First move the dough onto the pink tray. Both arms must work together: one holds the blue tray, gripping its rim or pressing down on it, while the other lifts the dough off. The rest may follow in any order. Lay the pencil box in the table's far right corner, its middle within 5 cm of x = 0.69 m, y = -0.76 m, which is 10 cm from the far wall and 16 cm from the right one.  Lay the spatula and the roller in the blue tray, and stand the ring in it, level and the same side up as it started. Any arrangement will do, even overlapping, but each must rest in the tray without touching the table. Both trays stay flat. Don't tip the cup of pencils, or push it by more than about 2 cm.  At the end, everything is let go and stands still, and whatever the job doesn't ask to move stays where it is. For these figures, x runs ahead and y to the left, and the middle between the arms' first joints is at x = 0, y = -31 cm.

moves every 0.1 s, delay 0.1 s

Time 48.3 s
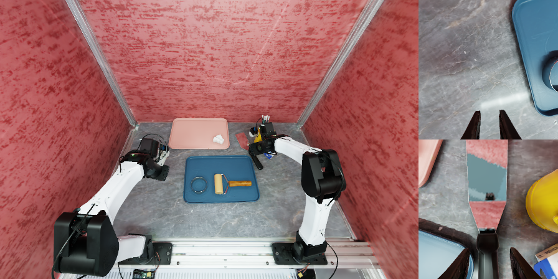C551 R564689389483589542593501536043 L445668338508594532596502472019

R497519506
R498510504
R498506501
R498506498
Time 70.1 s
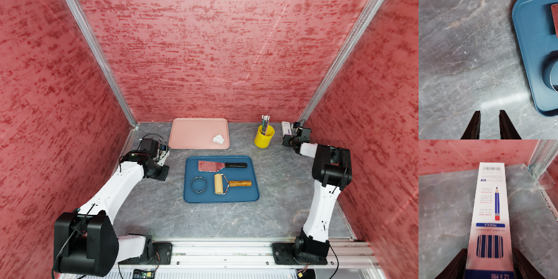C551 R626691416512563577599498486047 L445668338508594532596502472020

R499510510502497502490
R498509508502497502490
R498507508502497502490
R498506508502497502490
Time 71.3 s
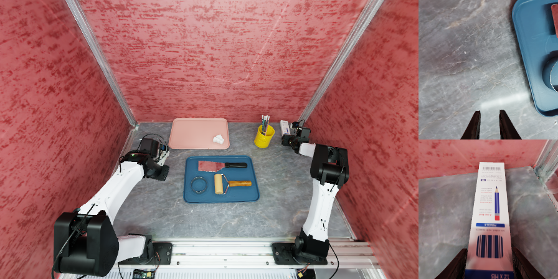C551 R625693419508561578599501489047 L445668338508594532596502472020

R500502499
R500502499
R500502499
R500502499
R500502499
R500502499
R500502499499500500517
R500502499499500500517
R500501499499501500512
hold
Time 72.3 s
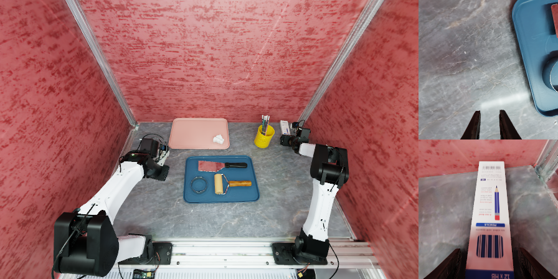C551 R625694419508562578599501489063 L445668338508594532596502472020

hold
hold
R499489494
R498480489
R497467480
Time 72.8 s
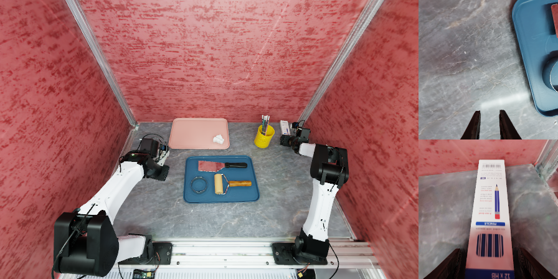C551 R625694418508562578599501489063 L445668338508594532596502472020

R495453473
R495441473
R495435475504500499500
R496444476503500499500
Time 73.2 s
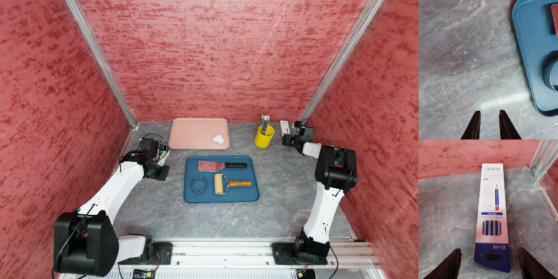C551 R623681412508562578599501489063 L445668338508594532596502472020

R495456476
R497476481
R498489486
R499496489
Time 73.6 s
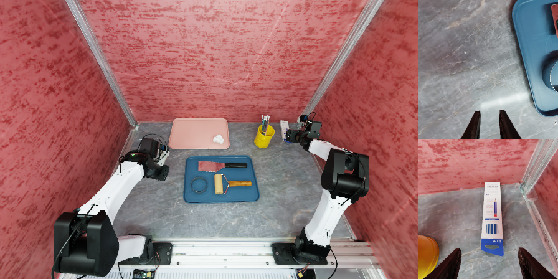C551 R622671408508561579599501489063 L445668338508594532596502472020

R499497491
R500495492
R500494493
R500492494
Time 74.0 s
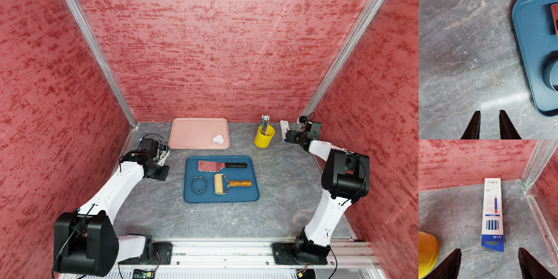C551 R622672406508563577599501489063 L445668338508594532596502472020

R501489498
R501491500
R500496501
hold
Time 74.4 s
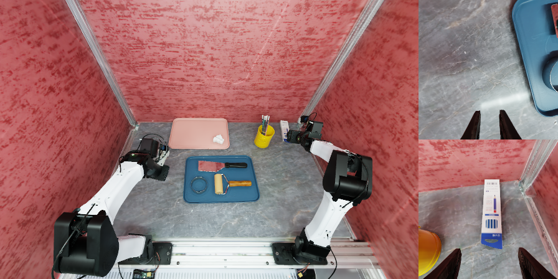C551 R622669406509562578599500489063 L445668338508594532596502472020

hold
hold
hold
hold
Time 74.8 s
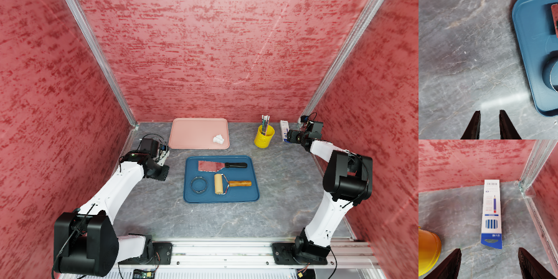C551 R622669406509562578599500489063 L445668338508594532596502472020

hold
hold
hold
hold
